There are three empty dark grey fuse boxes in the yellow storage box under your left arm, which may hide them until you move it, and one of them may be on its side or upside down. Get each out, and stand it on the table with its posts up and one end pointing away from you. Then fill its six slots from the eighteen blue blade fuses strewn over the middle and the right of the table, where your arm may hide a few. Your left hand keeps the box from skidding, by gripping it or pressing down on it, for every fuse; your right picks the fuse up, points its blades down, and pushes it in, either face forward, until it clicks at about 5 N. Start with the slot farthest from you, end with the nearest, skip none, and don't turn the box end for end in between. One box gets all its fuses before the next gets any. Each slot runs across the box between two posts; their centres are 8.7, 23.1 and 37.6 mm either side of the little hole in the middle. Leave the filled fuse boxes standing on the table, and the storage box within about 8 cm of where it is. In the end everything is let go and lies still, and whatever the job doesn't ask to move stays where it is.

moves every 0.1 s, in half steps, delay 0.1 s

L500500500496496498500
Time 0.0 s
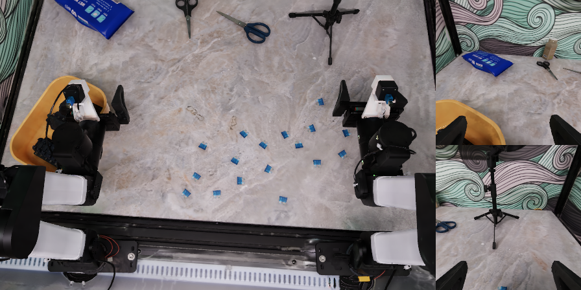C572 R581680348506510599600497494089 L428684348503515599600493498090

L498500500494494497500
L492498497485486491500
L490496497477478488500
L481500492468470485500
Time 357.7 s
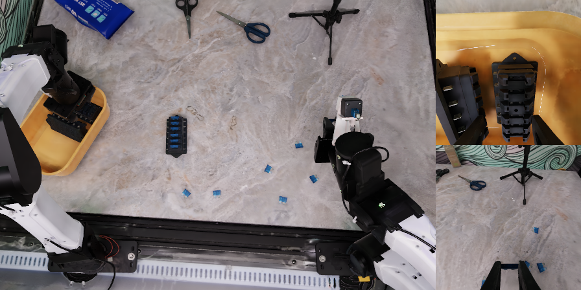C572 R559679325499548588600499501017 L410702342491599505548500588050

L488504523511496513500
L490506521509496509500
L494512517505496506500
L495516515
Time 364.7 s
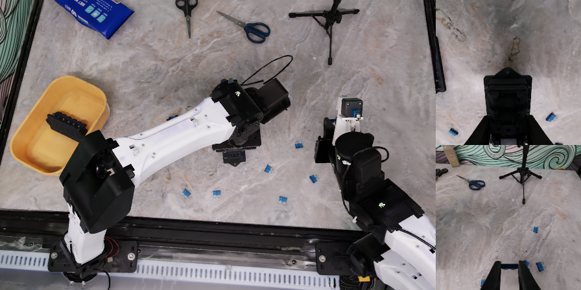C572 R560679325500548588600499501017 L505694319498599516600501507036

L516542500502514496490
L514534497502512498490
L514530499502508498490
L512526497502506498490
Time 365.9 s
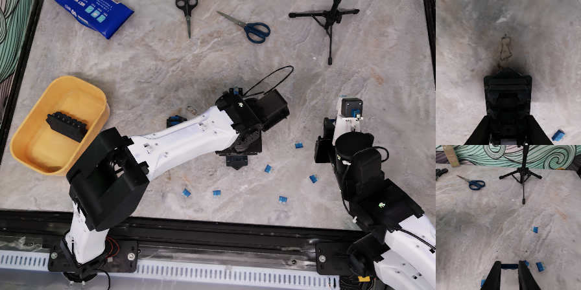C572 R560679325500548588600499501017 L507703319500598517600500502036

L502518496
L502514496
L502512496
L502510496
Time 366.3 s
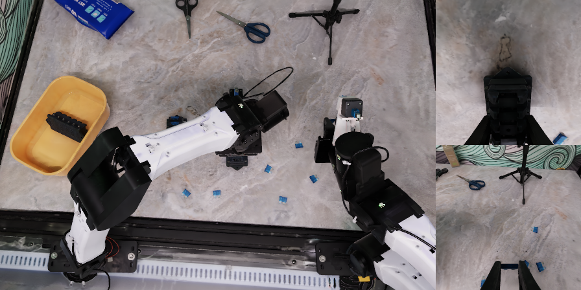C572 R560679325500548588600499501017 L507705319500598517600500502036

L502510496
L502508496
L502504498
hold
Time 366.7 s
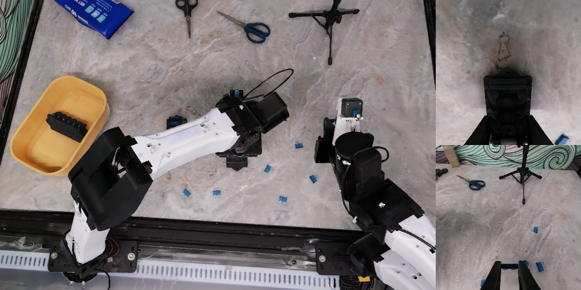C572 R560679325500548588600499501017 L507706319500598517600500501036

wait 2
L500502498
hold
L500502500
L500504500
L500504500
L500504500
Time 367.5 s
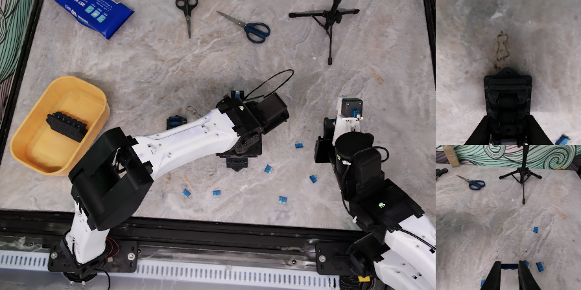C572 R560679325500548588600499501017 L508706319500598518600500500036

L500504500
L500504500
L500504498
L500504500
L500504500
L500504500
L500504500
hold
L500504500
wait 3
L498504498
L498504498498500500519
L498504498498500500519
L498502498498500500514
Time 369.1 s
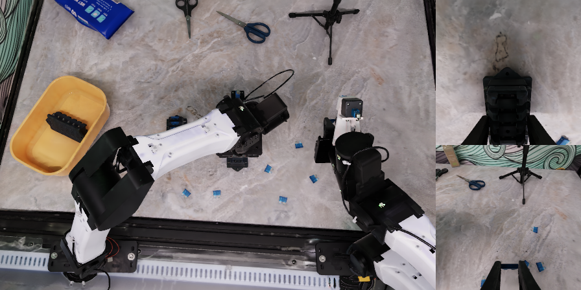C572 R560679325500548588600499501017 L508706319501598518600499500047

L494498497
L494498497
L494498497
L494496497
L496492496
L495484494
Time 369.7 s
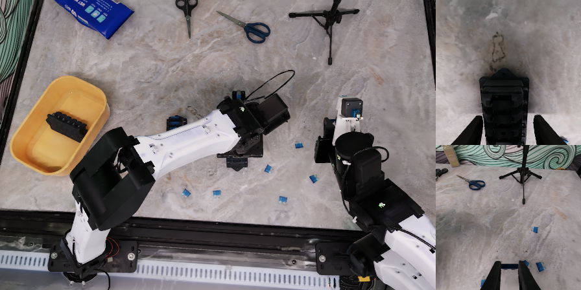C572 R560679325500548588600499501017 L508707319501598518600499500054

L495476494
L502464500
L509454507504500496500
L513440513507504491500
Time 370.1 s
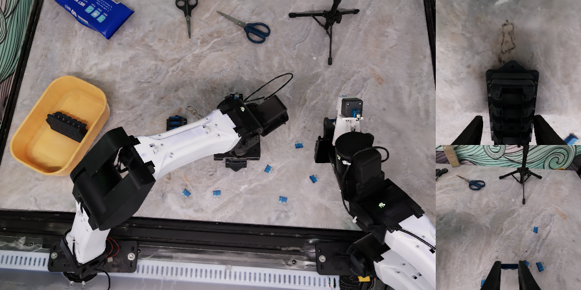C572 R560679325500548588600499501017 L506707317497599514600503500054

L514432517507508487500
L514414523506518481500
L517392530505528473500
L520374542507536465500
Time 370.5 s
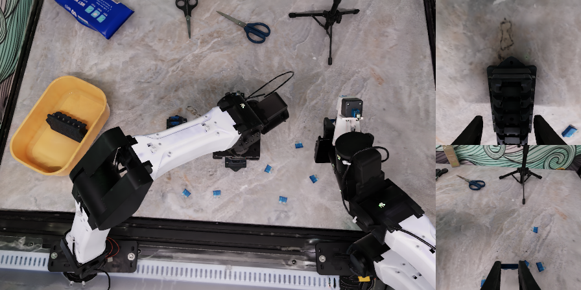C572 R560679325500548588600499501017 L506704317498599512600502495054

L520370544508544461500
L520382542508550461494
L520396536506554461494
L522408536506554461483
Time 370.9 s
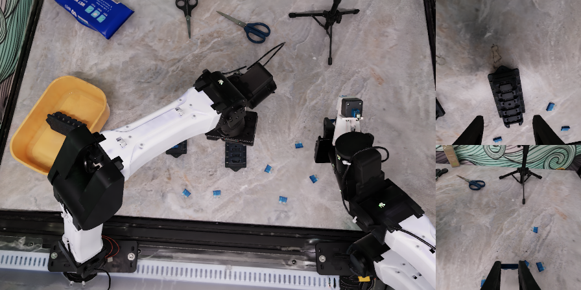C572 R560679325500548588600499501017 L506692323513599509597489477051

L522414536506556459486
L524420536508556459480
L526428536508556457487
L525444532508556457481
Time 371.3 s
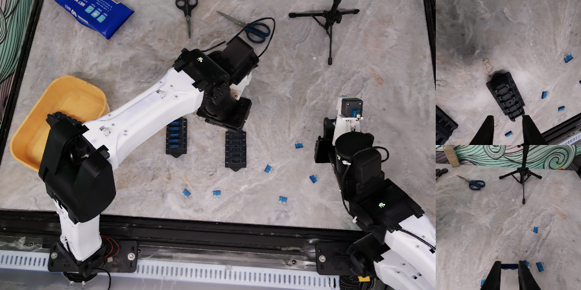C572 R560679325500548588600499501017 L506687328528596501587475457027

L525460530508556459487
L523482528506556461489
L525490528506556459495
L524498524506556459493
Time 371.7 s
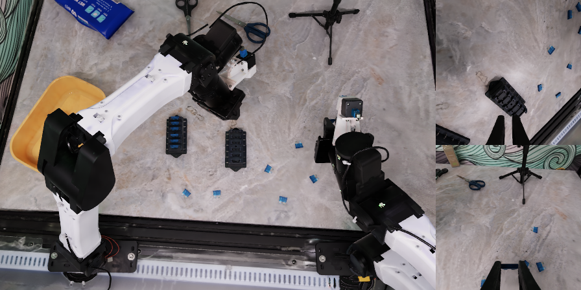C572 R560679325500548588600499501017 L506686332541591490569462439005

L524500522508556457500
L526508516508556455500
L523514514508556455500
L523518510508552457500
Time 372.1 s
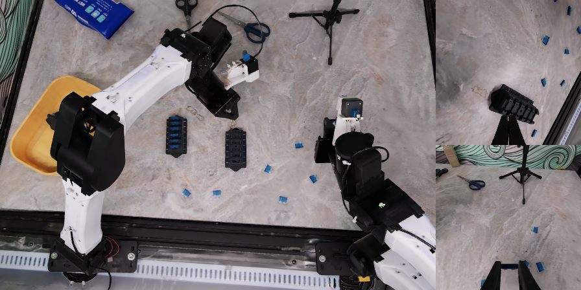C572 R560679325500548588600499501017 L507694334549584476547451426000

L521514506510544461500
L520504504511536465500
L521488506511526469500
L519486508509520473500
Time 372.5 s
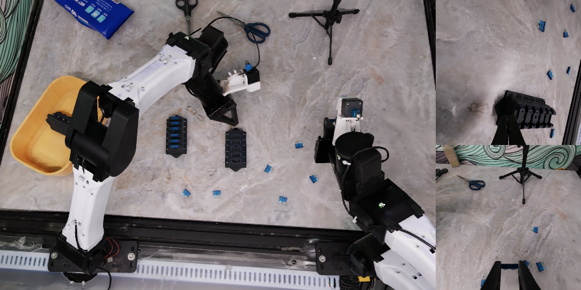C572 R560679325500548588600499501017 L508702333553577464525446420000

L515486509508516477500
L515488511508512479500
L515488511506510481500
L515484511506508483500
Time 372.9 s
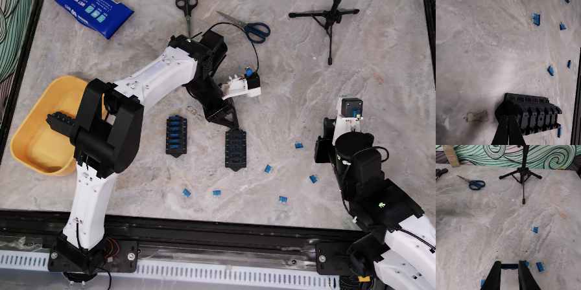C572 R560679325500548588600499501017 L508705332554574461516445418000

L513484511507506485500
L513484509507504485500
L513482511507502485500
L513484509507500487500
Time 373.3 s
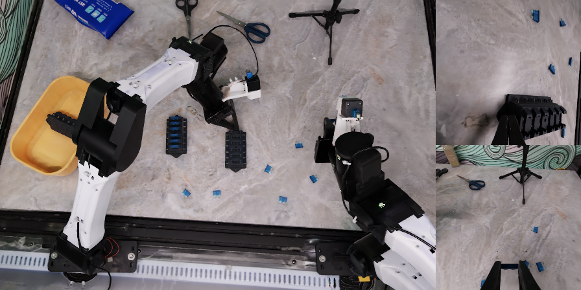C572 R560679325500548588600499501017 L508706331554574459513445418000

L513484511507500487500
L515480511507500487500
L516474515507500487500
L515474513507500487500
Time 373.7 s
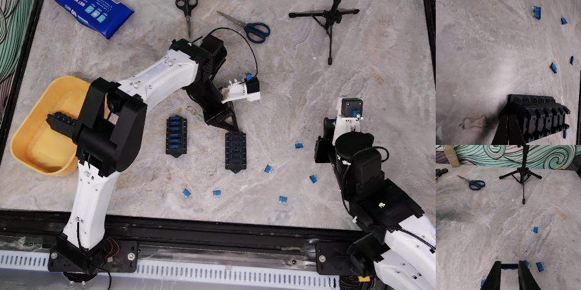C572 R560679325500548588600499501017 L508707331554574459513445418000

L515474513507500487500
L515474513507500487500
L513476513507500487500
L511478511507500491500
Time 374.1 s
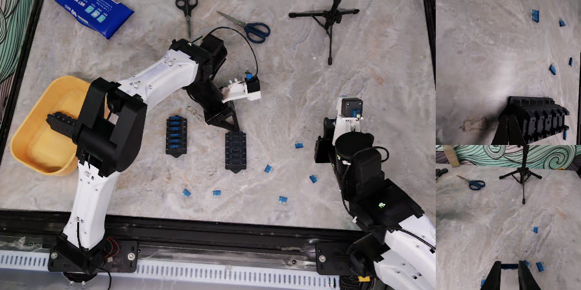C572 R560679325500548588600499501017 L509707331555573459512445418000

L507480509505500493500
L503482508506500495500
L503482508
L503484506
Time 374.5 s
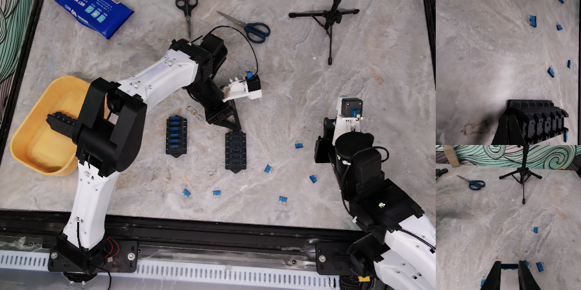C572 R560679325500548588600499501017 L509706332557571460510445417000

L500488504
L500492504
hold
hold
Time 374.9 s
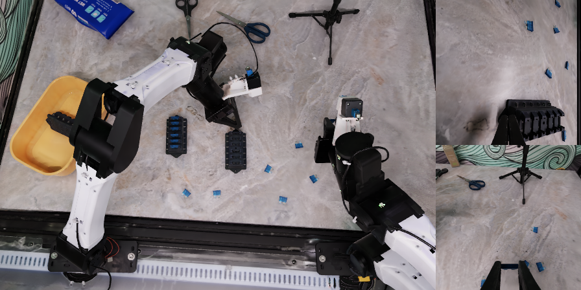C572 R560679325500548588600499501017 L510704332558571461509447416000

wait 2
L500504498
L497506494496500502500
L495508492494500505500
L493512489492500505500
L493518487491500507500
L492524485489500507500
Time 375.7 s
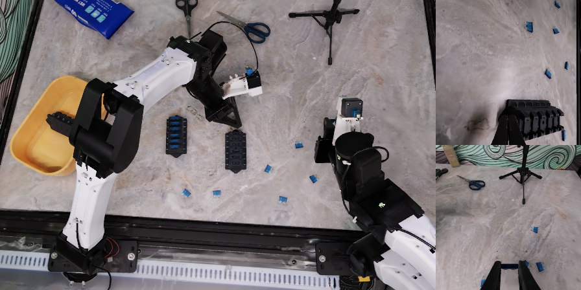C572 R560679325500548588600499501017 L510704333558571461509447416000

L490530485489500507500
L492536485489500507500
L492540485487500509500
L492540485487500509500
L492540485487500507500
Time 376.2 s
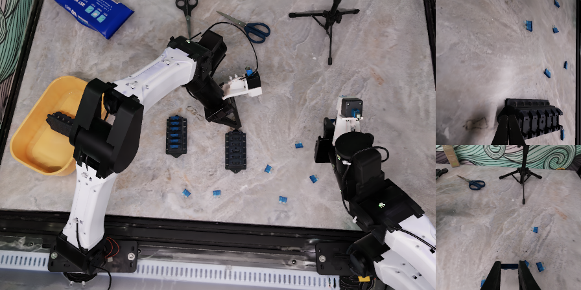C572 R560679325500548588600499501017 L510704332558571461510446416000

L493536487489500507500
L493532487489500507500
L493532487491500507500
L493532487491500507500
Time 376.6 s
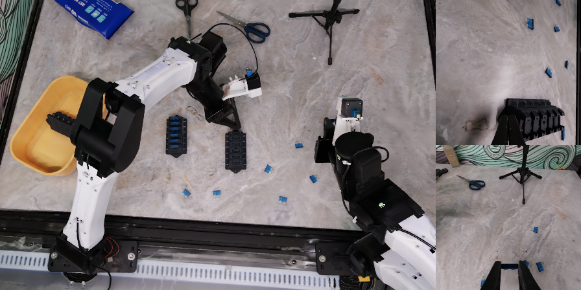C572 R560679325500548588600499501017 L509705332557571460510445417000

L491534489491500509500
L487534491495500511500
L489524495497500508500
L488524497499500510500
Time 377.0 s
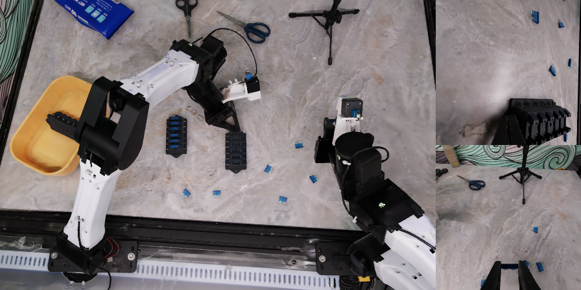C572 R560679325500548588600499501017 L509708331556571458511443419000

L484528498501502512500
L482534500501502514500
L478540500502502516500
L476544500502502518500
L476544500502502518500
L476544500502502518500
L476542500502502516500
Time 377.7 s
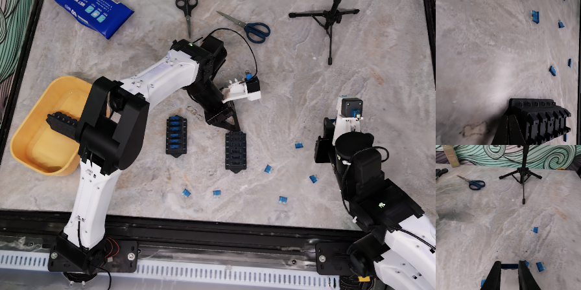C572 R560679325500548588600499501017 L509708331556571457511442419000

L476542500502502516500
L476542500502502516500
L476542500502502516500
L476542500504500516500
L476542500504500516500
R492490499 L476542498504502518500
R482482498 L476542498504502518500
R455474494504502500490 L476542500504502518500
R437476490 L476542500504502518500
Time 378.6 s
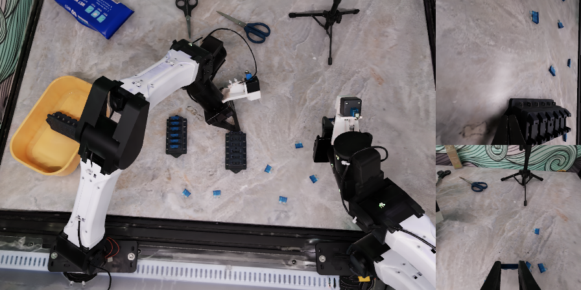C572 R557677325499546589600499502017 L509708331557570457511442419000

R441486490504506498490 L476542500504502518500
R447500491502512498490 L476542500504502518500
R447508491504516498490 L476542500504502518500
R435504492506514499490 L476542500504502518500
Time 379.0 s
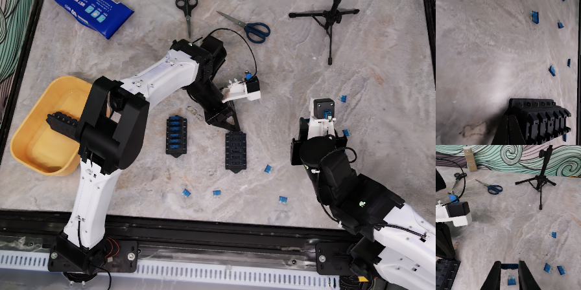C572 R544675323496546589600498506017 L509708331557570457511442419000

R457500496506514501490 L476542498504502518500
R460502500508516503490 L476542500504502518500
R452504501509516505490 L476542500504502518500
R432512499508512503490 L476542500504502518500
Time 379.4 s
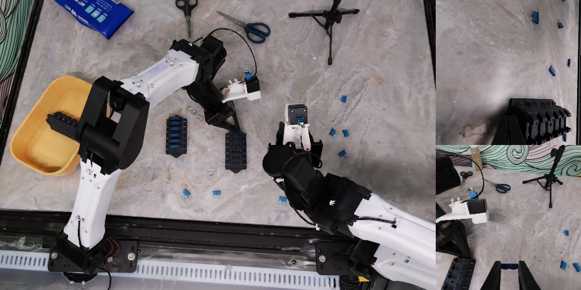C572 R534676322498545589600497504017 L509708331557570457511442419000

R448508499508510503490 L476542500504502518500
R452508503510512503490 L476542500504502518500
R448512507510512503490 L476542500504502518500
R428520507510510503490 L476542500504502518500
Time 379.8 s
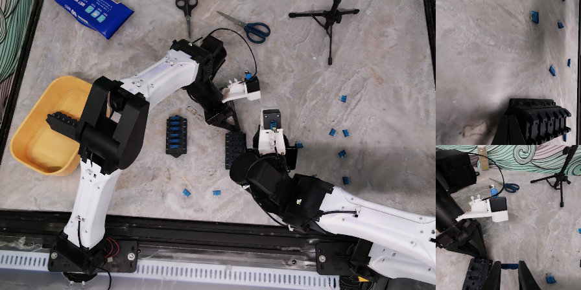C572 R523679321499543590600497502017 L509708331557570457511442419000

R450516505508508503490 L476542500504502518500
R457522512508508503490 L476542500504502518500
R464524518510508503490 L476542500504502518500
R464526518508508501490 L476542500504502518500
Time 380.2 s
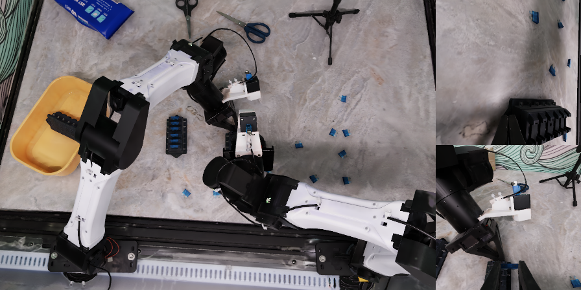C572 R513682322500541591600498501017 L509708331557570457511442419000

R477534514506506499490 L476542500504502518500
R489530515506506501490 L476542500504502518500
R497524514506506499490 L476542500504502518500
R503526514506504497490 L476542500504502518500
